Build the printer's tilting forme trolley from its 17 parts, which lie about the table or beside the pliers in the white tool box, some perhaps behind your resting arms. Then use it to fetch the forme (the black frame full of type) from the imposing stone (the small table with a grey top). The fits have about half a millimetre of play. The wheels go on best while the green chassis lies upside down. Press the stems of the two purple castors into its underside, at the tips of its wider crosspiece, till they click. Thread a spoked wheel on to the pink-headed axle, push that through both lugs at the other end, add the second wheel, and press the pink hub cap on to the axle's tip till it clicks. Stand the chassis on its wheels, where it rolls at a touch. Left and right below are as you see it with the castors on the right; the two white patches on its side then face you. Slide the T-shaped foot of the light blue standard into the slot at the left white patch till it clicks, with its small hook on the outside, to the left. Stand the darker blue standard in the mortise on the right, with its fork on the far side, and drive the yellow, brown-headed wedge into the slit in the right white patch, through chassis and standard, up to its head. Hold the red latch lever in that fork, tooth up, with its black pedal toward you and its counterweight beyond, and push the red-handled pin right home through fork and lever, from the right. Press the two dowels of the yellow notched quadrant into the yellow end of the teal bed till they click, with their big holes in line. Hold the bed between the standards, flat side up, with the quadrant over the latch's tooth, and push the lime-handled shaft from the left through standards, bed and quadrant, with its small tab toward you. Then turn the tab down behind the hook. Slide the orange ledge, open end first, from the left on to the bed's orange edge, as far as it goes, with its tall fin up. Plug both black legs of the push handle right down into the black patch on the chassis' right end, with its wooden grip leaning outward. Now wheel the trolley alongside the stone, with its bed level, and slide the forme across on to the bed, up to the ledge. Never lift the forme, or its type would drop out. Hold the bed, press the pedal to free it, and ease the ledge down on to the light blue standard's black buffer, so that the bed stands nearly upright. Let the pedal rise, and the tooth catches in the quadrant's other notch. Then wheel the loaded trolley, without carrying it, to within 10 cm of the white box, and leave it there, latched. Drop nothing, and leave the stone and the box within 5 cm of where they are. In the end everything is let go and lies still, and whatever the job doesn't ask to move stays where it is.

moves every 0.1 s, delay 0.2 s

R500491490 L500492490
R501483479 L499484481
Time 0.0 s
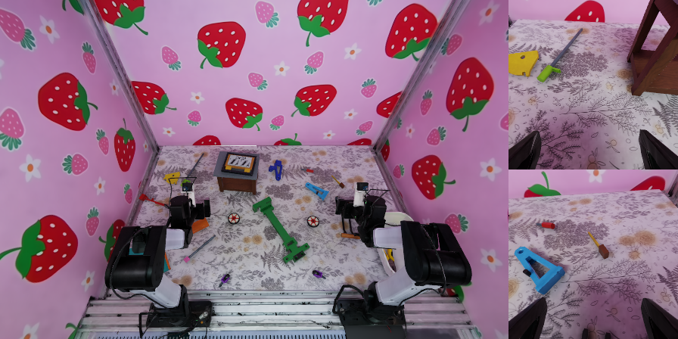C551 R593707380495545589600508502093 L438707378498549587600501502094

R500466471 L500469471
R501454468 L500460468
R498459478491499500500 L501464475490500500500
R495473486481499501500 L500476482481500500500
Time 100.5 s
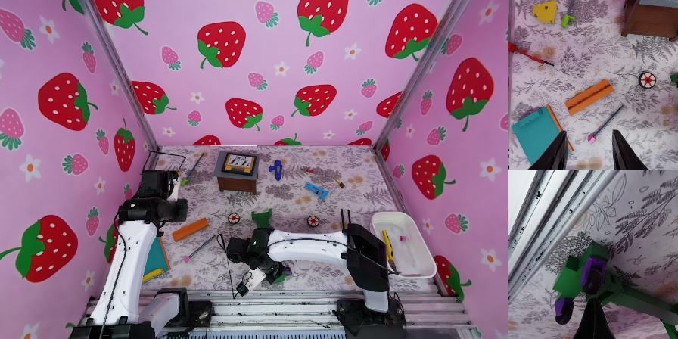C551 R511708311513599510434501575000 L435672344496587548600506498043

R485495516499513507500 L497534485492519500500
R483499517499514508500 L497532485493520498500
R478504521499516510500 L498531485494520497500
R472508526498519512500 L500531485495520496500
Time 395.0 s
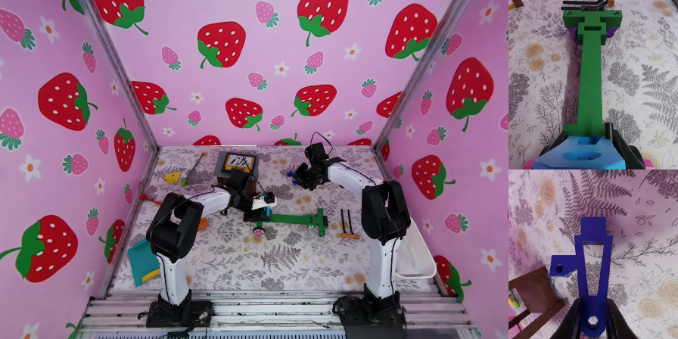C551 R542703400464584540566553446024 L511707360576564500495506400040

R506460463484512518490
R505460463483512518490
R505460463483512518490
R505461462483512518490
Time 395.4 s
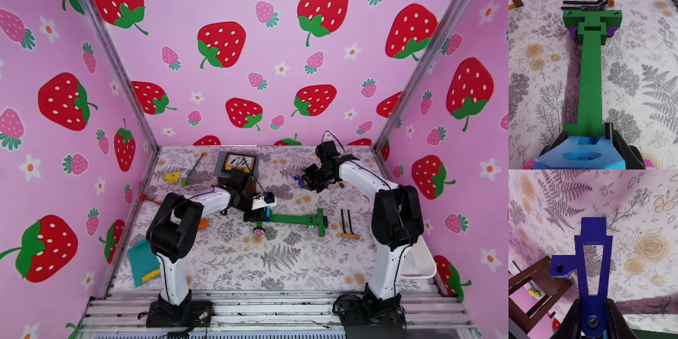C551 R546696390456585530547550428024 L511707360576564500495506400040

R504462461482512518490
R502463461482512518490
R502464461482512518490
R501466460482512518490
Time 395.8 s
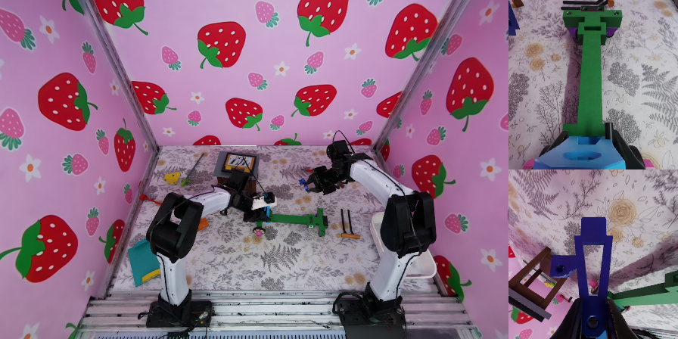C551 R550689382448583521530541414024 L511707360576564500495506400040

R501467460482512517490
R499469462482512517490
R499471464483511517490
R498474465483511517490
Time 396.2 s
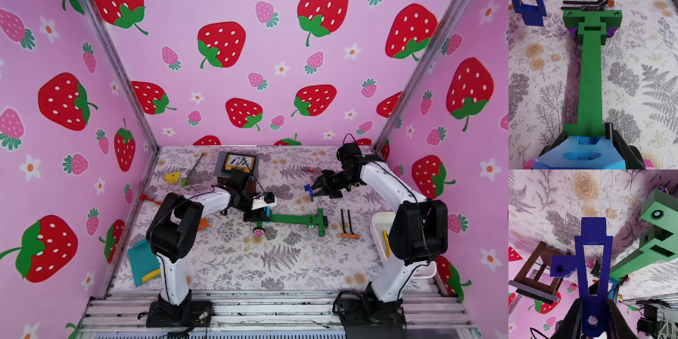C551 R552685373441579515515529405024 L511707360576564500495506400040

R498475466483511516490
R497478467484511516490
R496481470485510515490
R496482476489508513490
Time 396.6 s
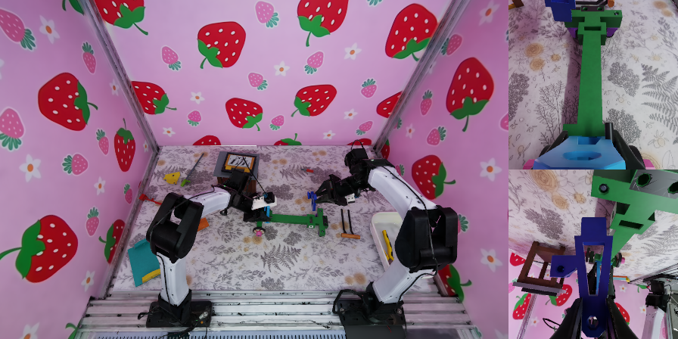C551 R553683365433574510500513401024 L511707360576564500495506400040

R495486485493504510490
R495489491497502508490
R495491493500501506490
R496493495501501505490
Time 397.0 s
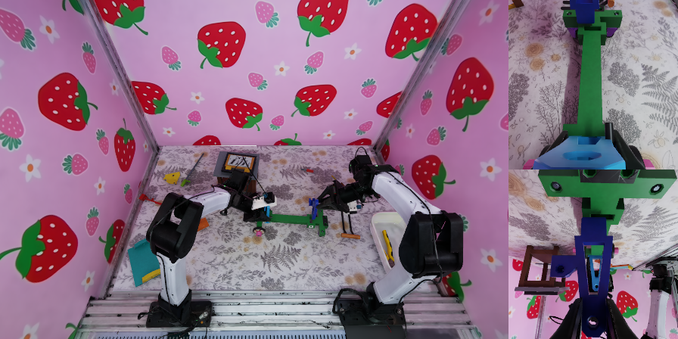C551 R554684360428569507492501400024 L511707360576564500495506400040

R496493497502501505490
R497494497502500504490
R498496497501500503490
R498496496
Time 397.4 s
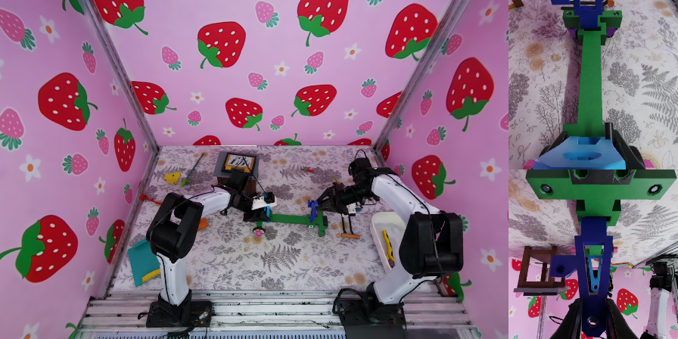C551 R553685359426567507491501400024 L511707360576564500495506400040

R499495496
R499495496
R500495496
R500495495
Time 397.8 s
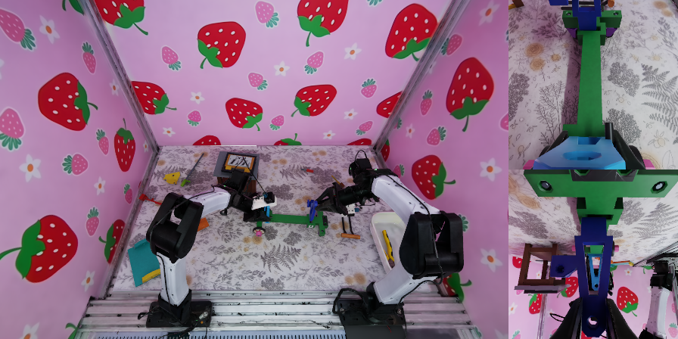C551 R553685359425566508491501400024 L511707360576564500495506400040

R500495496
R500495496
R500496496
R500496496
R499496496
R499496498
R500496500
R500497501
R499498501
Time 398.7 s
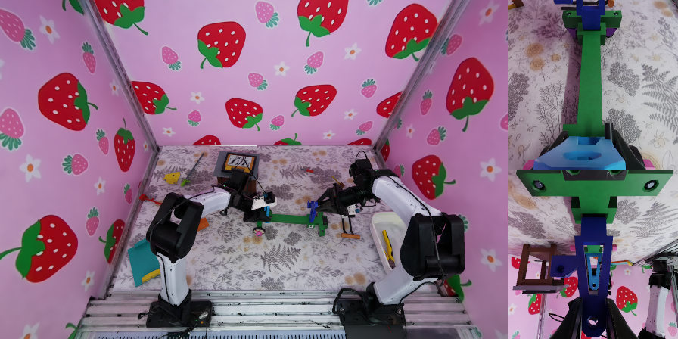C551 R553685358425566507491500400024 L511707360576564500495506400040

R499498502
R500498502
R500498502
R499498502
R499498502
R500498502
R500498502
R500498502
R499498502
R500499502
R500499502
R500499501
R500500500
R501501499501499501490
R501502499
R501503498
R500504498
R500507498
R500509497
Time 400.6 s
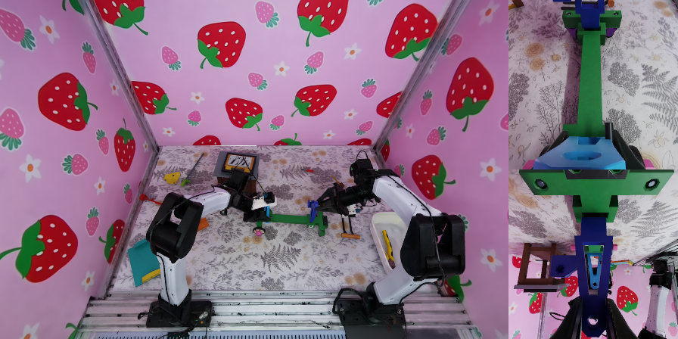C551 R553684359425566507491501400024 L511707360576564500495506400040

R500510496
R500512495
R500510495
R500509495
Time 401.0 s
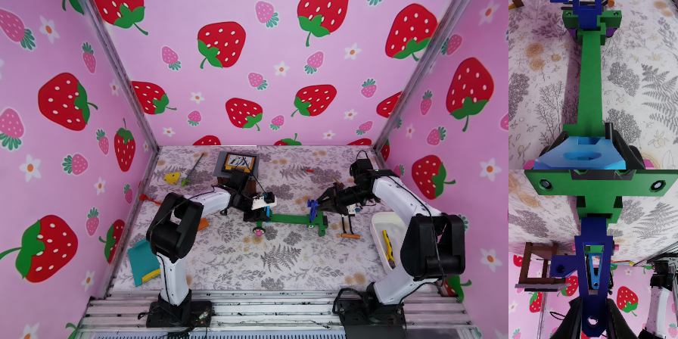C551 R553685359425566508491502400024 L511707360577564500495506400040

R500508495
R500508495
R500508495
R500508495
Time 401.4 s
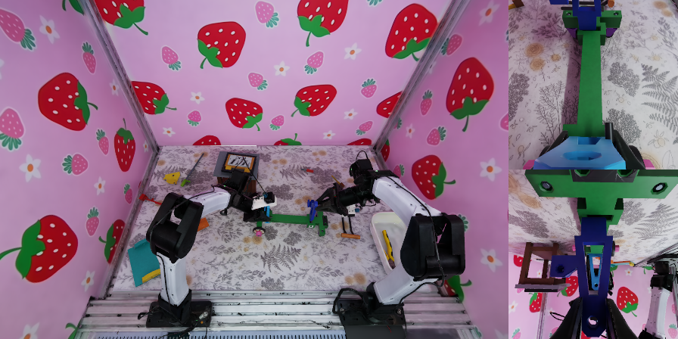C551 R553685359425566509491503400024 L511707360577564500495506400040

R500508495
R500508495
R501507496
R501507496
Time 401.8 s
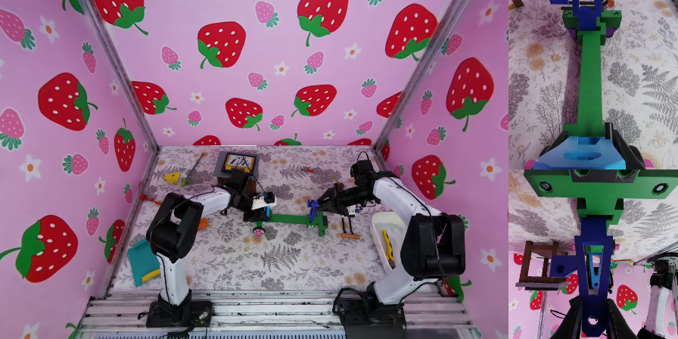C551 R553685359424564509491503400024 L511707360577564500495506400040

R500507497
R500502497
R501497497
R499497496498499498490
R498496496498499497490
R498496497498499497490
R498496497498499497490
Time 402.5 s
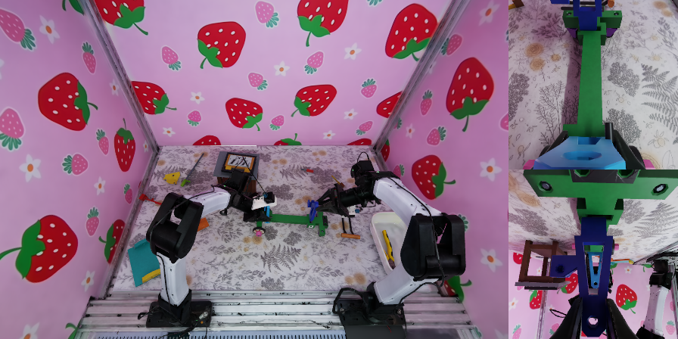C551 R554685359423564509491503400024 L511707360577564500495506400040

R498497497498500498490
R499497498
R499497498
R499496498
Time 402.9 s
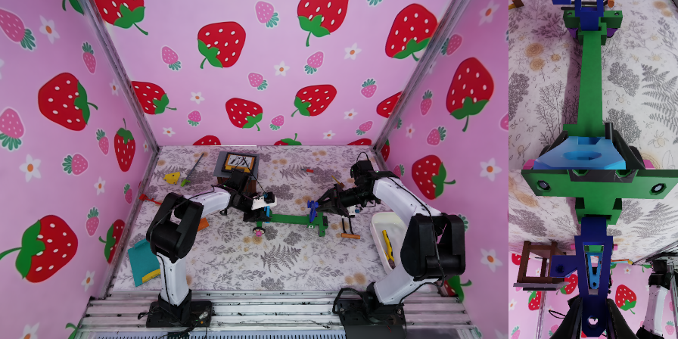C551 R553685358424564508492503400024 L511707360577564500495506400040

R499496499
R499497499
R500497501
R501497503
R501497503
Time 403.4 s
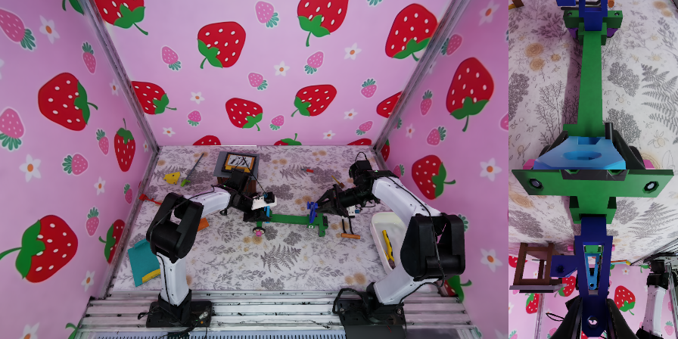C551 R553685357425565506493501400024 L511707360577564500495506400040

R501497503
R501497503
R500498502
R500498502
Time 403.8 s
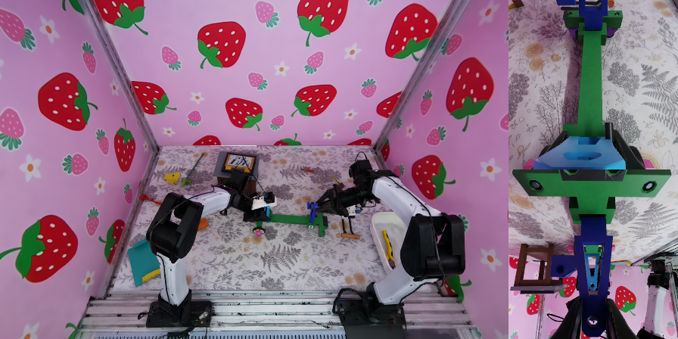C551 R553685358425566506492501400024 L511707360577564500495506400040

R500499502
hold
hold
R502500501
R504501501
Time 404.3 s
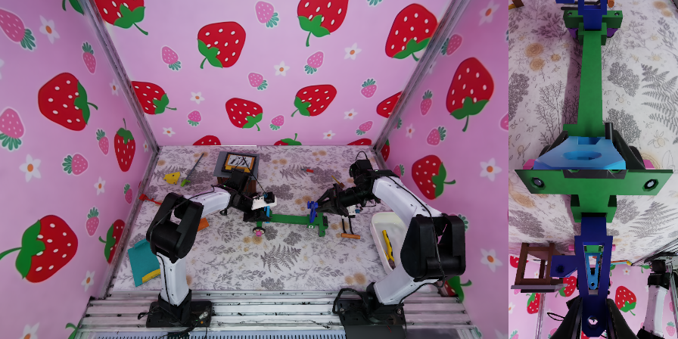C551 R553685358425566507492501400024 L511707360577564500495506400040

R503503500
R502504500
R501505499
R500506499
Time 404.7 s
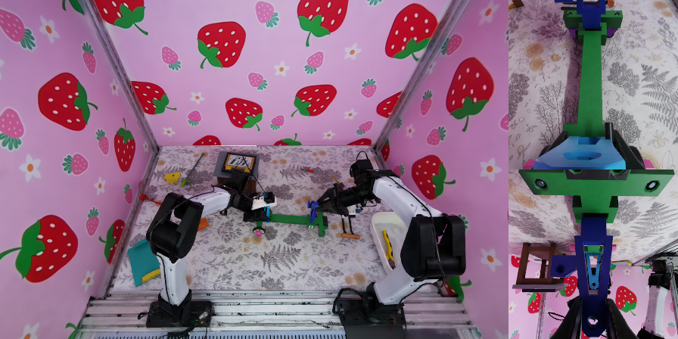C551 R553684358425566507492501400024 L511707360577564500495506400040

R500507499
R500509498
R500509497
R500509496
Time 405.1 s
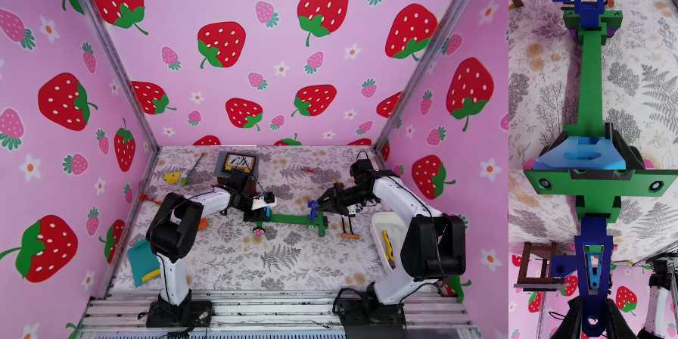C551 R553684359425566508491503400024 L511707360577564500495506400040

R500509496
R500508496
R500507496
R500506497
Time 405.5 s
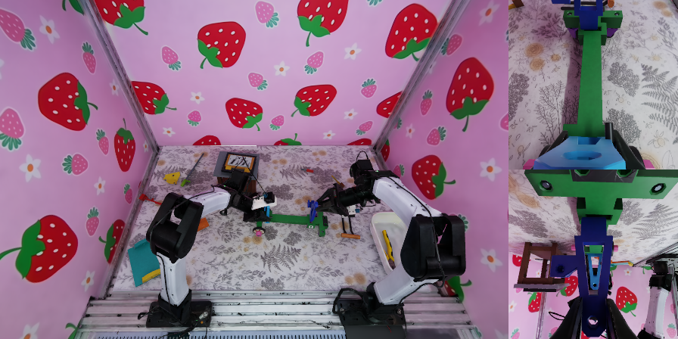C551 R553685358425566508492503400024 L511707360577564500495506400040

R500505497
R501505498
R501505498
R501505498
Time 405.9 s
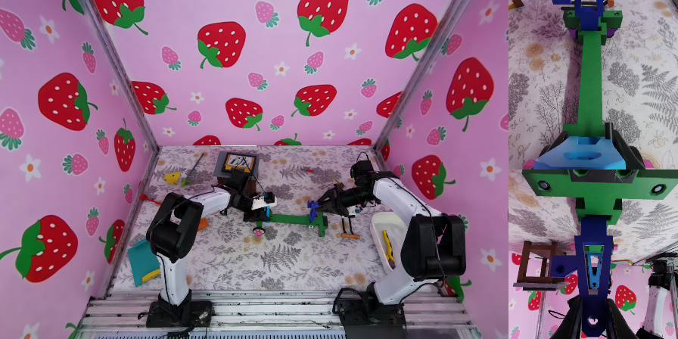C551 R553685358424564508492503400024 L511707360577564500495506400040

R502505497
R503504496
R503504495
R502504494498500498490
R502504494498500498490
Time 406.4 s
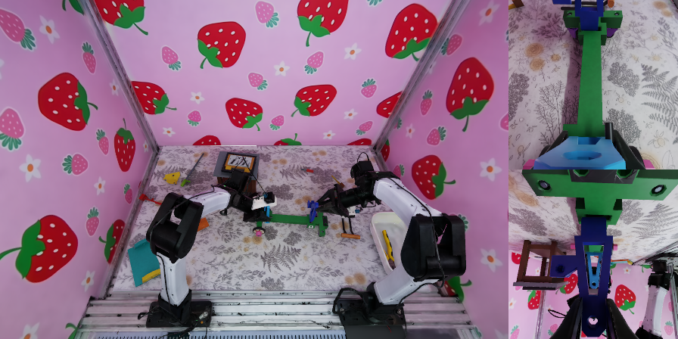C551 R554685358423564508492504400024 L511707360577564500495506400040

R501504493498500497490
R501504494497500497490
R501504494497500497490
R501504494497500497490
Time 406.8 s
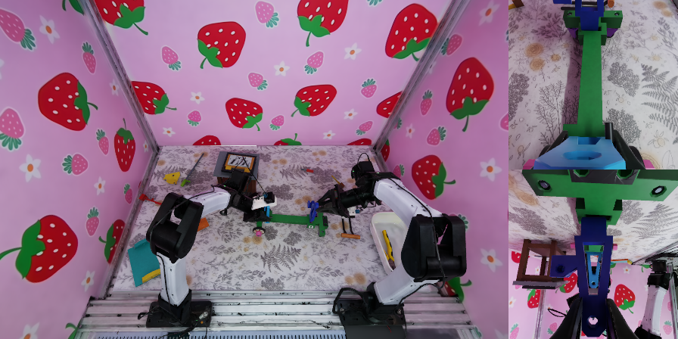C551 R554685358423563509492504400024 L511707360577564500495506400040

R501504494497500497490
R501504494497500498490
R501504495497500498490
R501504495497500498490
R501504496497500498490
R501504496497500498490
R501504496497500498490
R500502496501501497490
R498500497505502497490
R499500495507502497490
R500500497507502498490
R502498501506502500490
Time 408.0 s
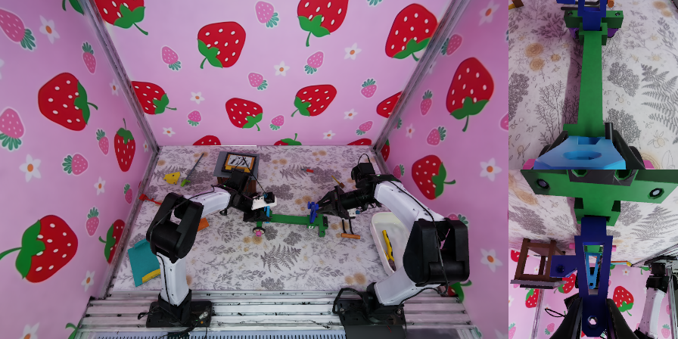C551 R553686356424565510493508401024 L511707360577564500495506400040

R503498503504502500490
R504498504
R505498504
R502498504
